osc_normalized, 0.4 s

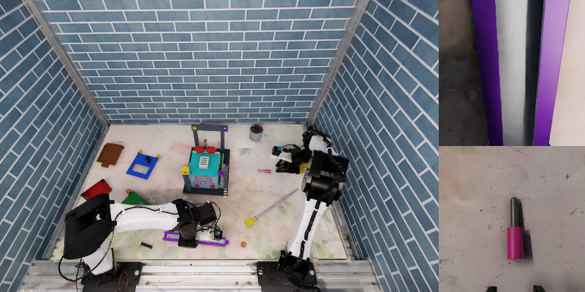R 411 -345 53, 11 60 -80, 98 -18 0, 27. L 115 31 14, 0 -1 -100, -100 10 0, 30. Camera -120 -86 875, 63 1 -78, 0 -100 -2

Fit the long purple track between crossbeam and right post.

[0.081, 0.053, 0.070, 0.036, -0.017, -0.087, -0.17, 0.000, -0.002, 0.105, 0.000, 0.000, 0.000, 1.00]
